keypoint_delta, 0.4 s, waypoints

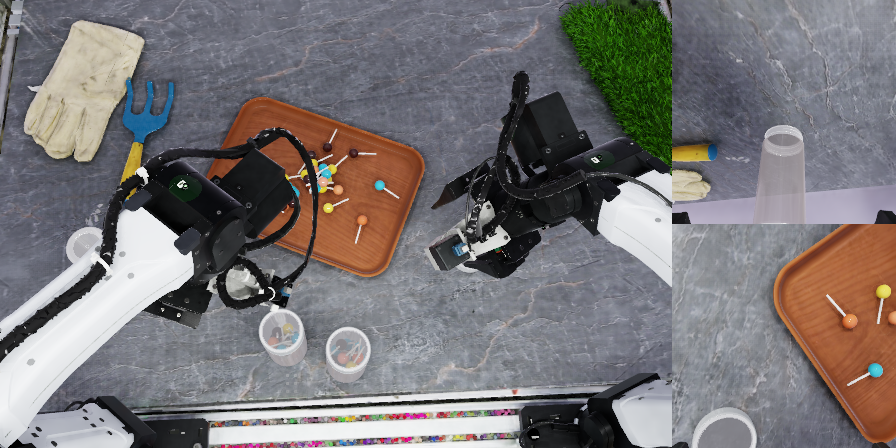R 159 745 268, -50 86 3, -49 -32 81, 82. L -180 711 208, -35 93 14, -28 4 -96, 82. Camera 864, 1 94 35, 100 -1 0

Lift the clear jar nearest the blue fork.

R500493501438473509468454505 L533479472554511474543519477
